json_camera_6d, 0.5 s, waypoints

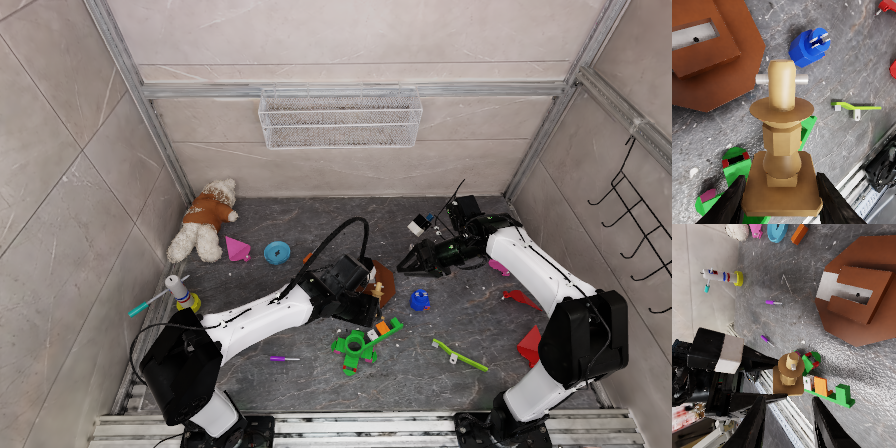R 169 110 810, -78 40 47, 60 32 73, 34. L 79 216 816, 54 38 75, 79 6 -60, 50. Camera 897, 0 -64 -77
{"right": {"position": [0.169, 0.110, 0.810], "rotation": [-0.144, -0.857, 0.495, 0.605, 0.320, 0.730], "gripper": 0.034}, "left": {"position": [0.079, 0.216, 0.816], "rotation": [0.276, -0.922, 0.273, 0.795, 0.060, -0.604], "gripper": 0.050}}

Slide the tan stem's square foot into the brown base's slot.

{"right": {"position": [0.169, 0.110, 0.811], "rotation": [-0.144, -0.857, 0.495, 0.605, 0.320, 0.730], "gripper": 0.032}, "left": {"position": [0.094, 0.193, 0.806], "rotation": [0.268, -0.944, 0.193, 0.750, 0.079, -0.656], "gripper": 0.036}}
